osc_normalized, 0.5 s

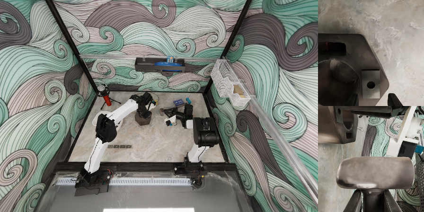R 379 -196 155, 55 82 -19, 16 12 98, 20. L 385 -46 104, 15 -19 -97, -78 -63 0, 35. Camera -146 -61 882, 62 -10 -77, -12 -99 3

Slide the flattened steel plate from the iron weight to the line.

[-0.001, 0.001, 0.003, -0.001, -0.001, -0.001, 1.00, 0.012, -0.005, -0.027, 0.000, -0.001, 0.000, 0.28]
